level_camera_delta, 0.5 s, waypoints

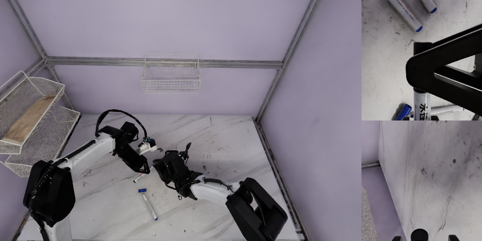R -88 722 402, -60 53 60, 38 85 -38, 36. L -134 718 372, 52 84 -15, 61 -49 -63, 12. Camera 823, 2 73 68, 100 -2 0

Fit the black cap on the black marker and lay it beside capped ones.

R518487487500499496501 L501501500498498503488
